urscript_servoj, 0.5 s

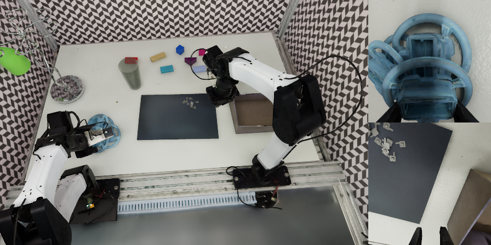R joints 25 91 70 -64 1 10, 266 -181 109, 5 1 -100, 26 -97 1, 19. L joints 11 44 19 -39 9 86, 183 310 42, 44 -9 -89, -87 -26 -41, 59. Camera -182 -31 836, 46 -1 -89, -7 -100 -2
servoj([0.4440, 1.5888, 1.2211, -1.1156, 0.0126, 0.1747]) # right
rq_move(203) # right
servoj([0.1934, 0.7597, 0.3345, -0.6848, 0.1631, 1.4923]) # left
rq_move(92) # left

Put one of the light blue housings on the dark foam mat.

rq_move(201) # right
servoj([0.2192, 0.6688, 0.4425, -0.9094, 0.1724, 1.5213]) # left
rq_move(112) # left
